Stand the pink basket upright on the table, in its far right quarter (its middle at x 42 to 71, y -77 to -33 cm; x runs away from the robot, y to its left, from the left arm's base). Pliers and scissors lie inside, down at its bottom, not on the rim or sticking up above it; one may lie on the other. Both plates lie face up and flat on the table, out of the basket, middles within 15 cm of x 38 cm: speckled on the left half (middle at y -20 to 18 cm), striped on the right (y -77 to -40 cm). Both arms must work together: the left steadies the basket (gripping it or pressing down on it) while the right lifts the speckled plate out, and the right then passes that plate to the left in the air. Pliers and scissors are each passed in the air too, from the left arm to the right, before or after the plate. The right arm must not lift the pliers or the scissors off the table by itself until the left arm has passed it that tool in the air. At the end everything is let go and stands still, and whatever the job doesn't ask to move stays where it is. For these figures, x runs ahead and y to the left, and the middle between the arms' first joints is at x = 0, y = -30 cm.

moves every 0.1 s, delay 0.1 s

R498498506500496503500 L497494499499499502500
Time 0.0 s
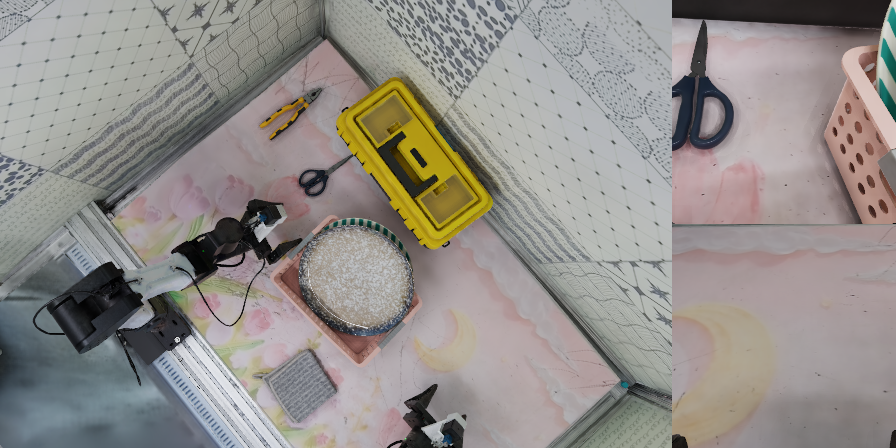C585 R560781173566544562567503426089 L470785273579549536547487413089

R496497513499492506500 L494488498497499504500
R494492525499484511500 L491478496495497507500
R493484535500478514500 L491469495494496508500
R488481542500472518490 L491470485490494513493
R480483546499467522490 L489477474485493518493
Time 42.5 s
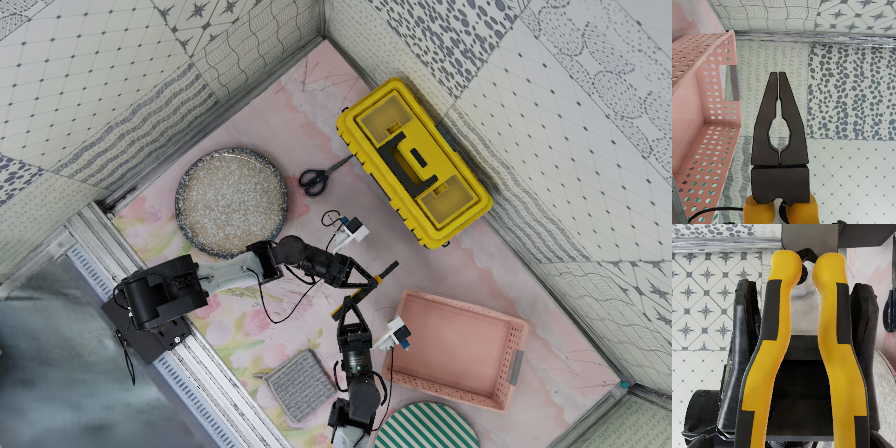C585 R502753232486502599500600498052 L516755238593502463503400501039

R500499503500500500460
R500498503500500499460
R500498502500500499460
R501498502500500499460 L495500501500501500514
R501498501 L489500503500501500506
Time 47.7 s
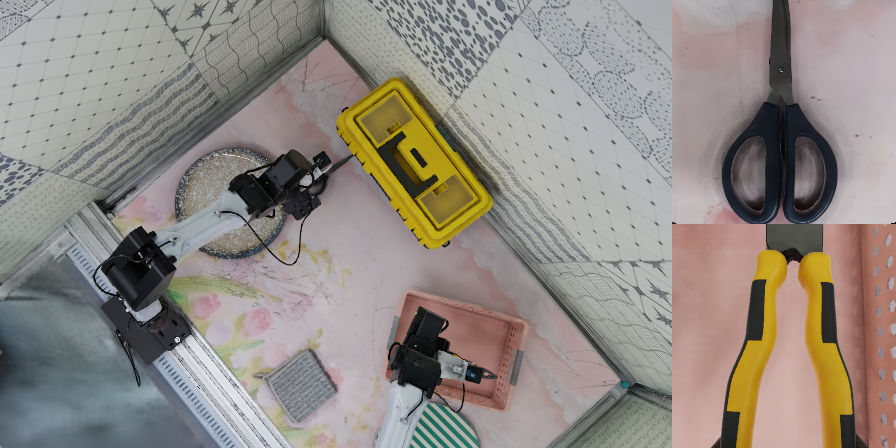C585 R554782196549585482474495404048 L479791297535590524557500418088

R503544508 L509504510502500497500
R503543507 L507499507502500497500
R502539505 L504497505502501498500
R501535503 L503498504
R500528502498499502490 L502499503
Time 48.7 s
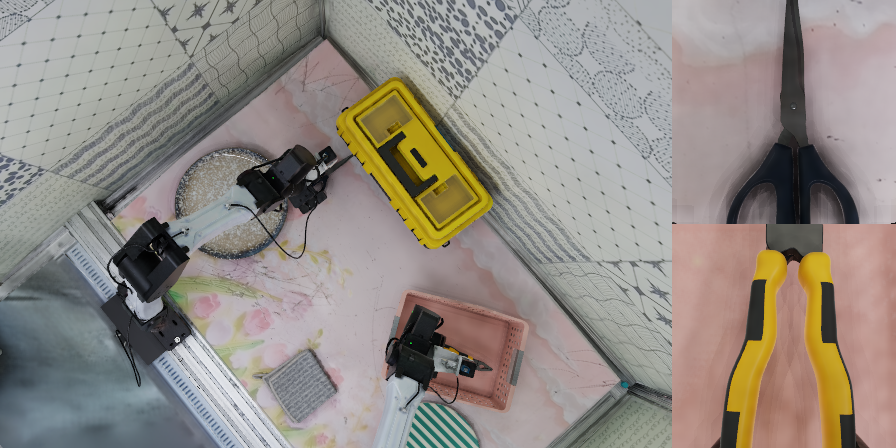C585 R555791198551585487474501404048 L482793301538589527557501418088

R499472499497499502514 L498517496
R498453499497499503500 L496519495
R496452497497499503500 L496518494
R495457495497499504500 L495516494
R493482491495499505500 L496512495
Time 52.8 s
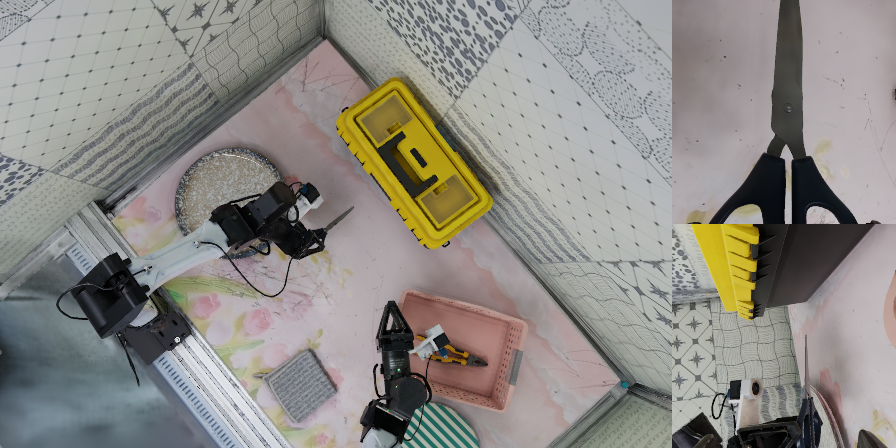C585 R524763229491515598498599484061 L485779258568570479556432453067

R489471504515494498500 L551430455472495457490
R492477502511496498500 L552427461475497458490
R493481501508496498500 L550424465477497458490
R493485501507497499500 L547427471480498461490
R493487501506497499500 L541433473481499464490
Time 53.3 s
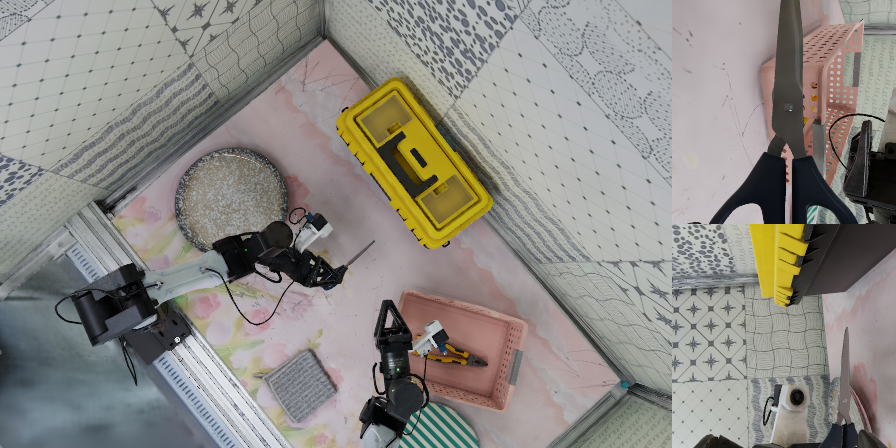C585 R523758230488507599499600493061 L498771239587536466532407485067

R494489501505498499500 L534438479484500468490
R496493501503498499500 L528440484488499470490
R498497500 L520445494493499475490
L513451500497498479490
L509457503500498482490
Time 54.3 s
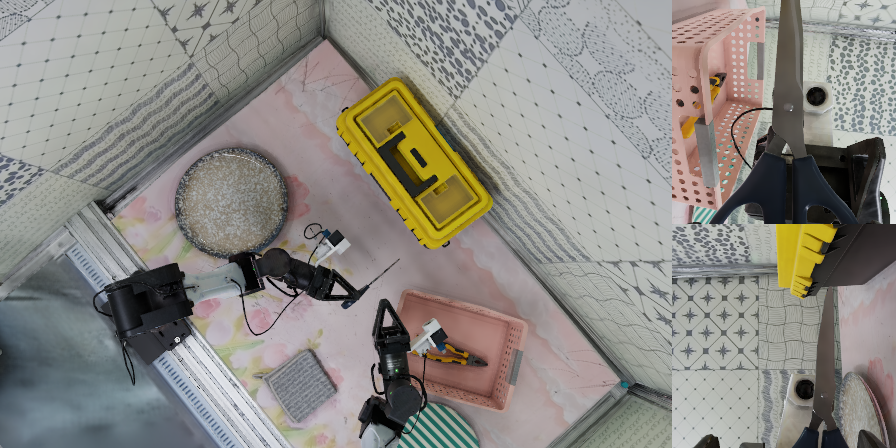C585 R521755231486502599500600498061 L507760232593508463510401503067

L504480502503500492490
L502487501502500495490
L501493500
L500496500
L500498500
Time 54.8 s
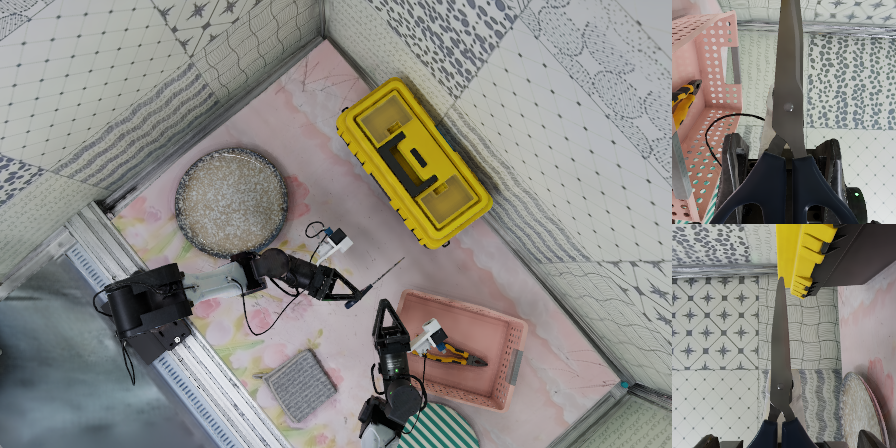C585 R521755231486502599500600498061 L508755232593502464503400501067

hold
hold
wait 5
R499498508
R498497517
R495494529
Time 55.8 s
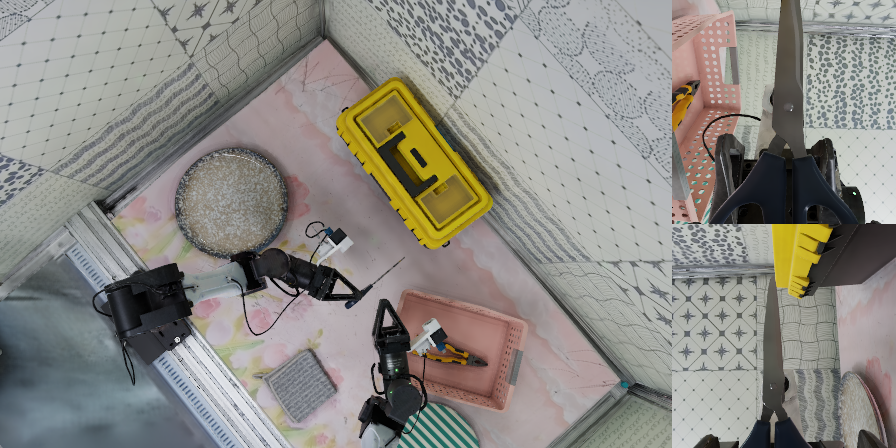C585 R521756232486503599499600497061 L508755232593502464503400501067

R492491536
R493492535
R496496531
R499499524
R500500520
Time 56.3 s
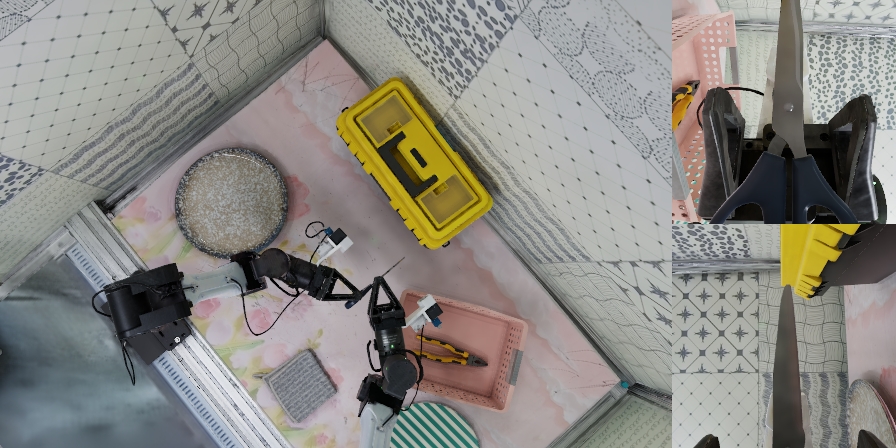C585 R518754244484503599500600497061 L508755232593502464503400501067

R500499513500502500495
R500497508501502499495
R500496505501502499472
R500496503501501499475
R500496503501501499463
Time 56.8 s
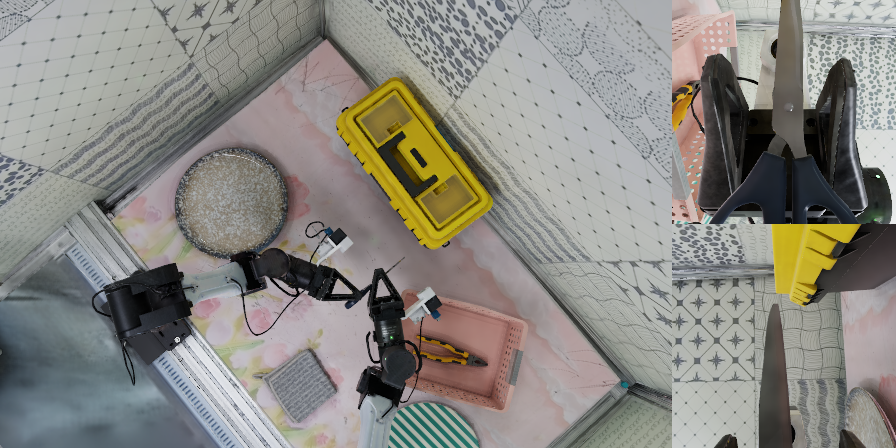C585 R518755247485504599499600496032 L508755232593502464503400501067

R499495504501501499476
R499496503501501499479
R497497502501499500487
R497497502501499500488 L499499500
R497498502501499500488
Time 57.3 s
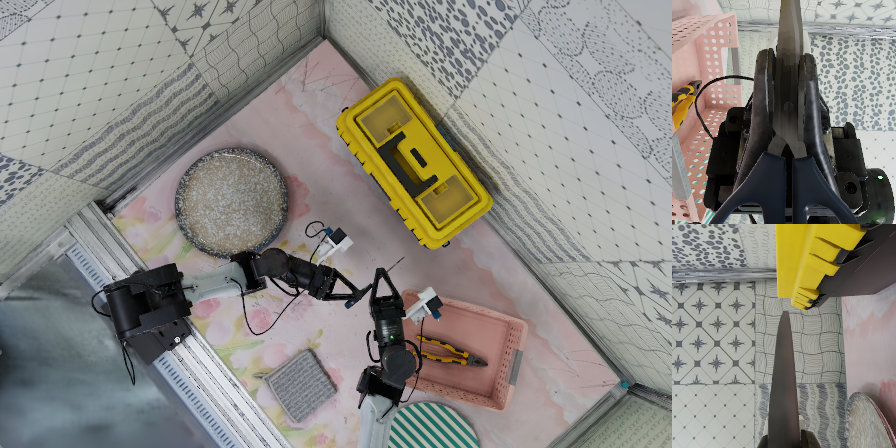C585 R519755247486503599500600497013 L508755233593503464504400501067

R498498501500500500490 L490499503500500499523
R500499499499500500490 L481499506500500499523
R507502494494502498490 L464500511500501499520
R518503488489505495490 L452503517
R531503479482509491490 L449506518
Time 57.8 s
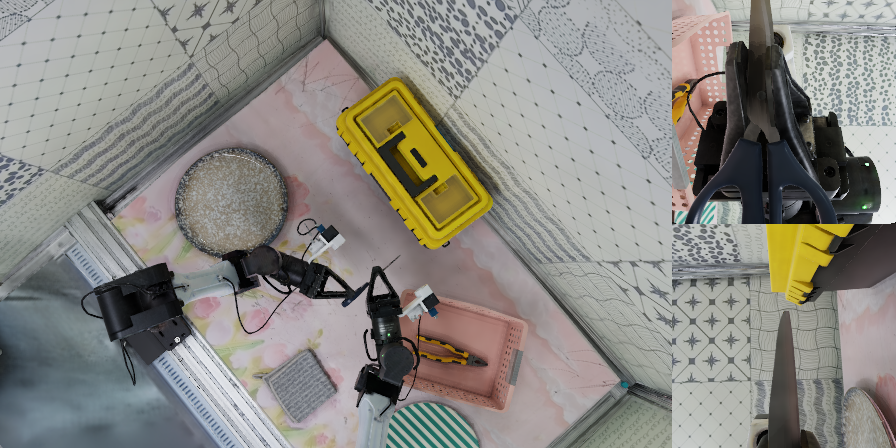C585 R517758248485509598500600491013 L500754236594501465502400501088

R540499472477511487490 L450504514
R550496465473513483490 L463505506499503501500
R554500461469514481490 L475508500499504502500
R554510457464515481490 L487509496498504503500
R552519453460515482490 L492510495498503503500
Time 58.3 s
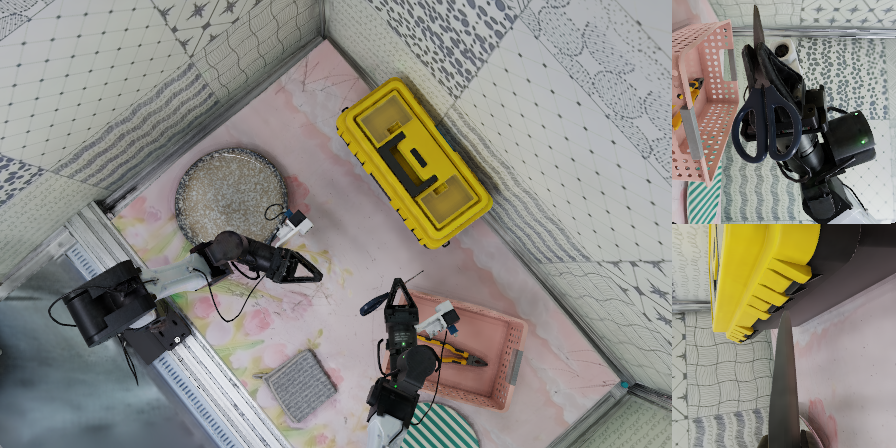C585 R532758239503540592514591460013 L487752241594500465499400499088

R551523450458515483490 L494510496498502503500
R552522446457515482490 L494510497498501503500
R552521445458515483490 L495510498498500503500
R552524445457516483490 L495511499498500504500
R548531447459515486490 L496509499498500503500
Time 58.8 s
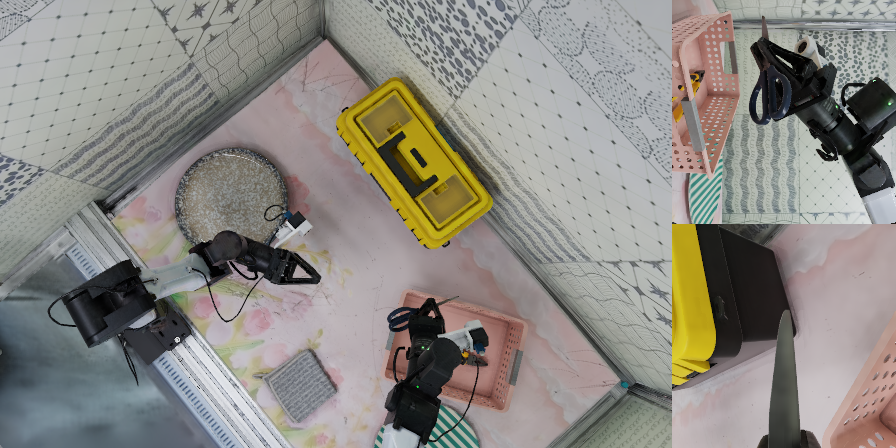C585 R550759228530570564521561424013 L486753240593500463500400500088

R543532447461514488490 L498505500
R535527451467512490490 L499504500
R531517457473510491490 L499503500
R522509467482508494490 L500503500
R516505476488506496490 L500502500
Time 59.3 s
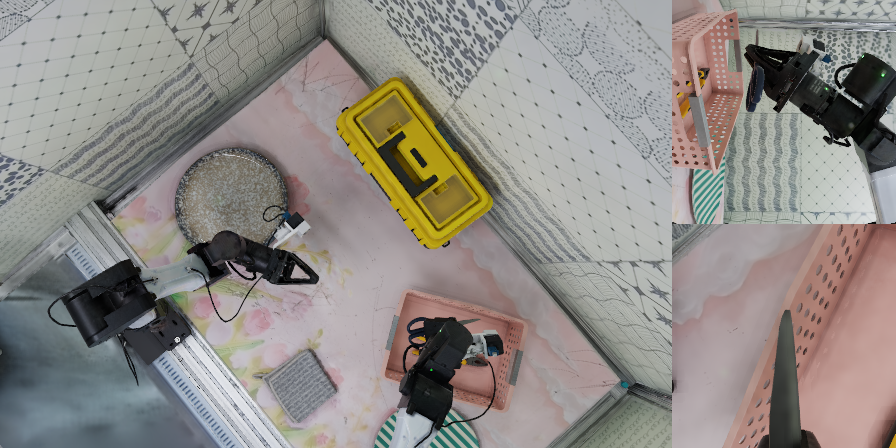C585 R561767217546583533517528406013 L486754240593501463501400500088

R512503481493504498490
R510503484495503499490
R510503486496503499490
R509503487496503500490
R508503489497503500490
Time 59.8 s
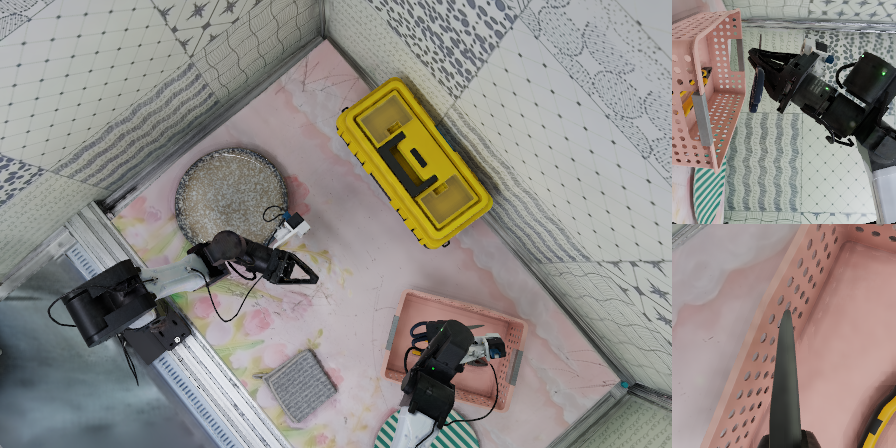C585 R562768214548583528516524404013 L486754240593502463502400501088

R505502493
R502501498
R500501500
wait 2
R500507501
R500514501
R501527501
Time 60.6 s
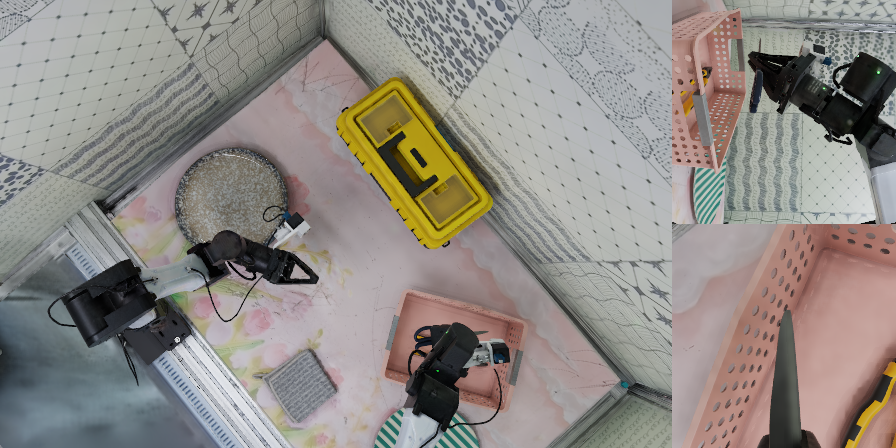C585 R564769212548584526514522403013 L486755240593502463502400501088

R500539500
R500548499
R501549501
R502540503
R504531505504500498490
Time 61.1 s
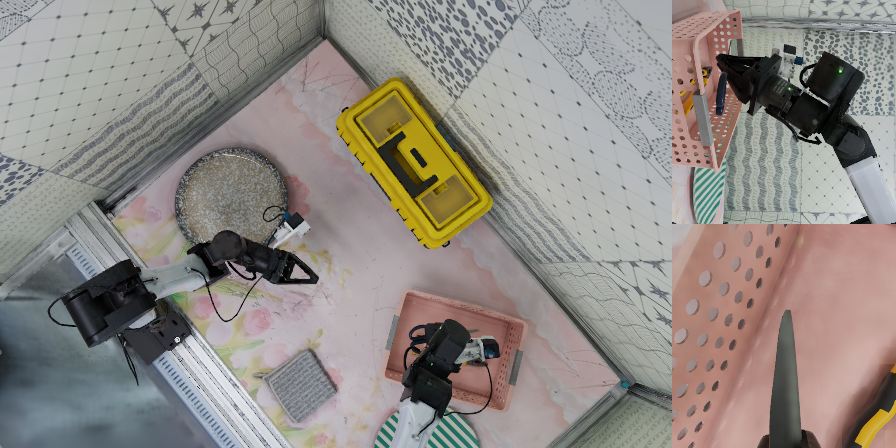C585 R563786211547585523514519403013 L486755240593502463502400501088

R504520505504500498490
R503515504504500498490
R502509503503500499490
R501507501
R500506499
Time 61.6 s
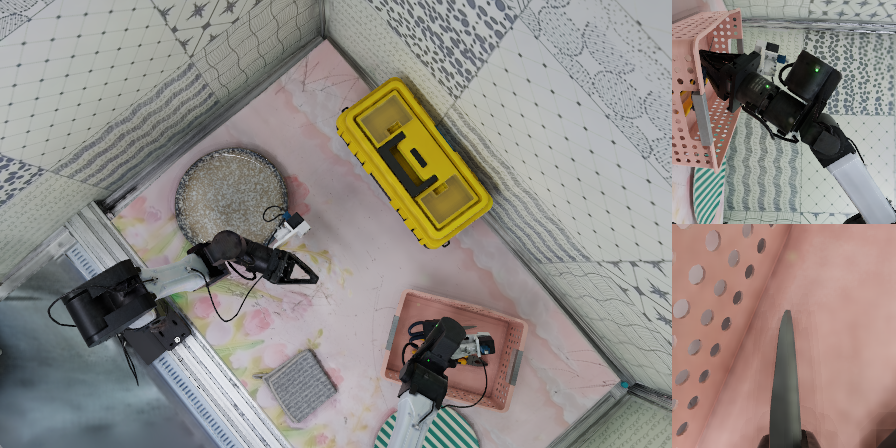C585 R564790212548584526514521403013 L486755240593502463502400501088

R500506499
R499501498500500500514
R499497498
R498481498500500500515
R499465497
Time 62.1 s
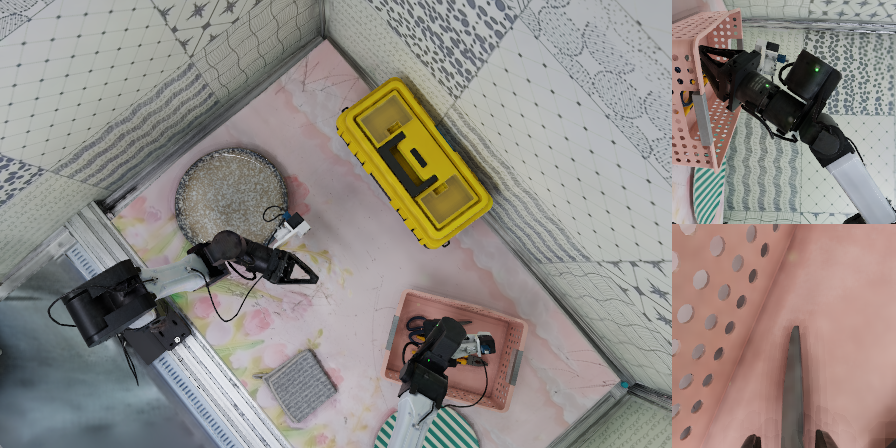C585 R564790212548584526514521403026 L486755240593502463502400501088

R498443497
R498423498
R491419492
R485425485
R479446479
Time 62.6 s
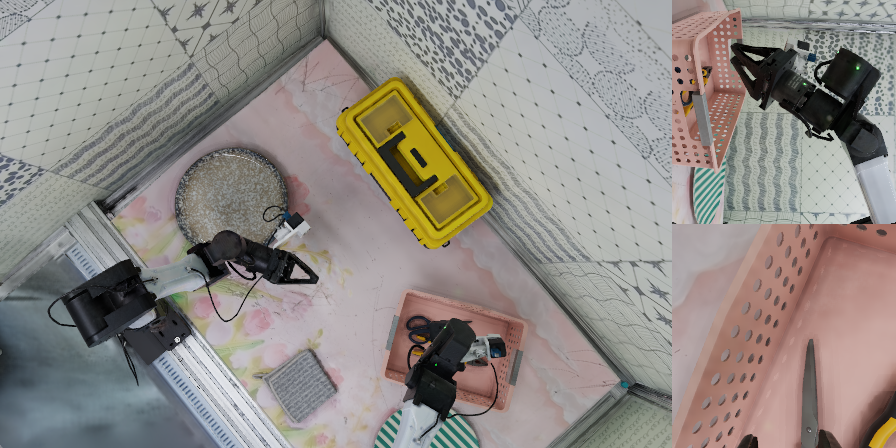C585 R564770212549583527514523404028 L486755240593502463502400501088

R479463478
R482477486
R487484491
R491488494
R493488495
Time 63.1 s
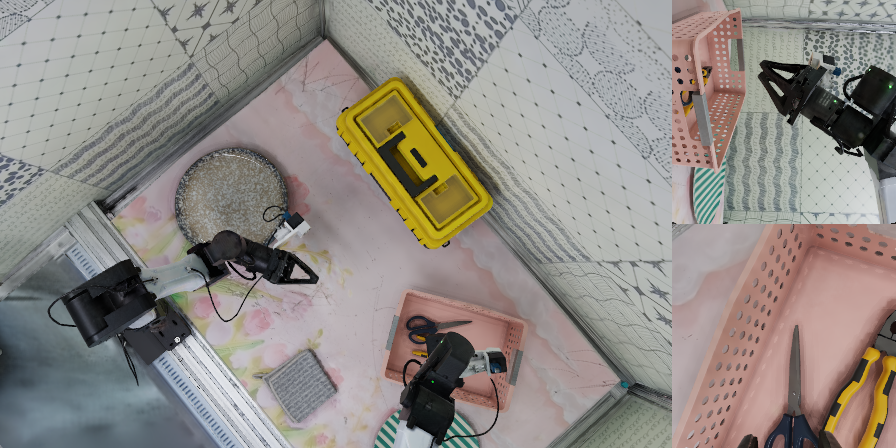C585 R561764208548584525515520403028 L486755240593502463502400501088

R494487496
R494487497
R494488498
R496492498
R497498499
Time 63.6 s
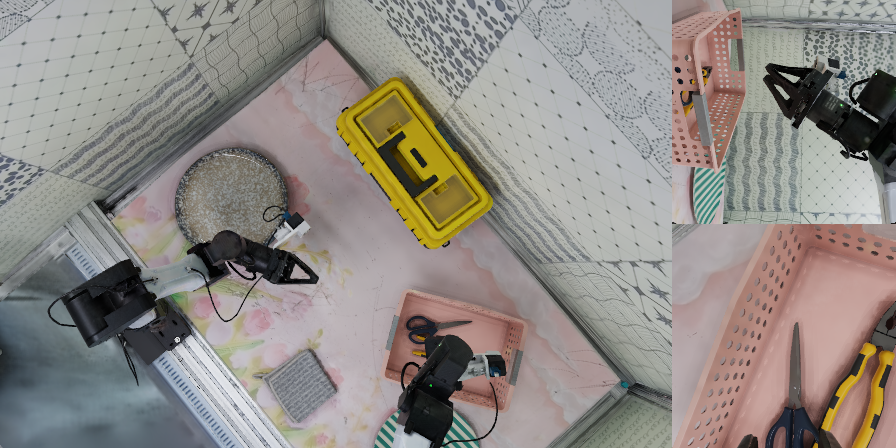C585 R559760207549583527514522404028 L486755240593502463502400501088

R499504498
R500505499
R500504500
R501502501
R501502501
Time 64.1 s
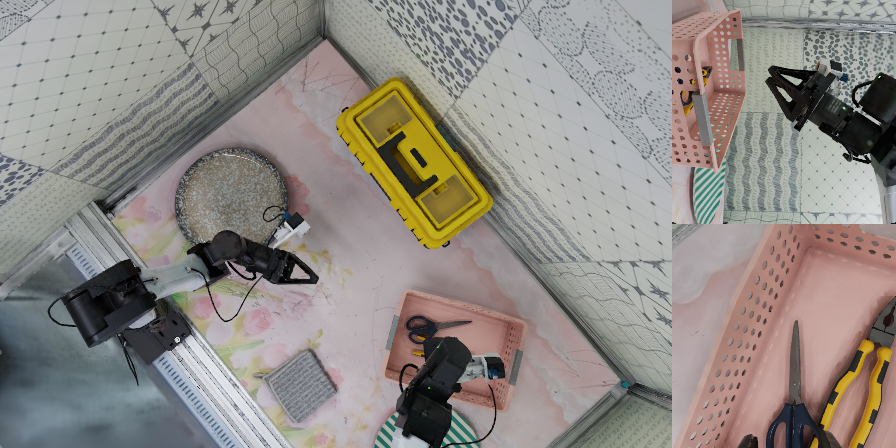C585 R559760207549583526514522403028 L486754240593502463502400501088

R501502501
R501502501
R501502501
R501502501
hold
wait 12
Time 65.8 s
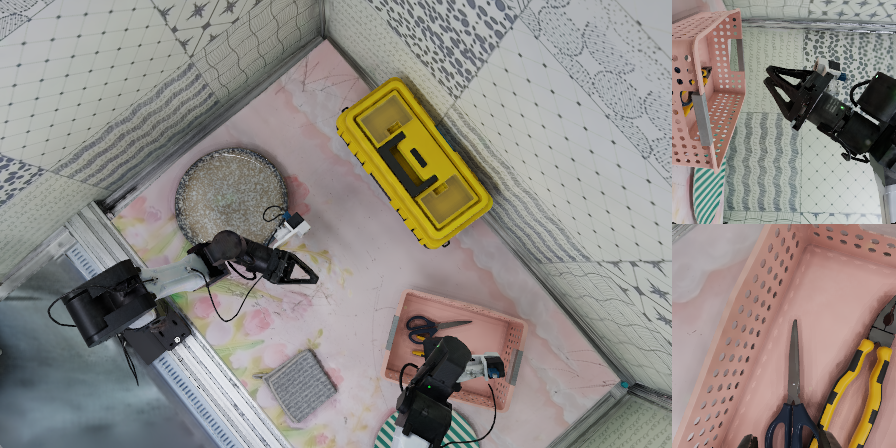C585 R559761207549584525514521403028 L486754240593502463502400501088

hold
hold
hold
hold
hold
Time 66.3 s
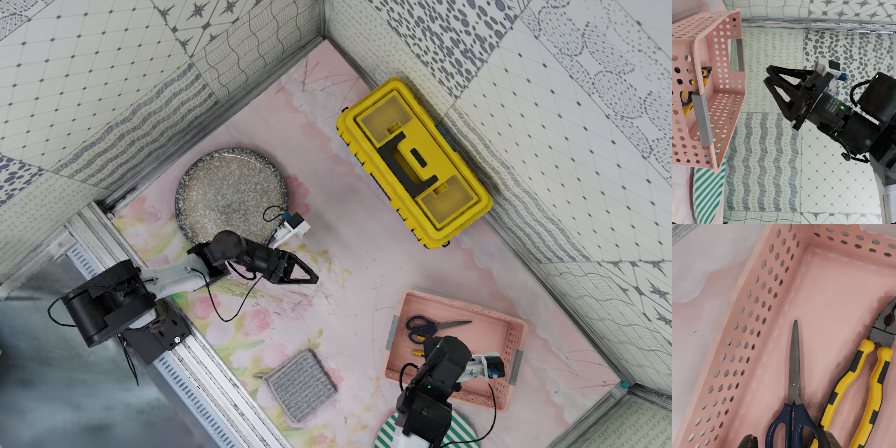C585 R559761207549584526514522403028 L486754240593502463502400501088

done
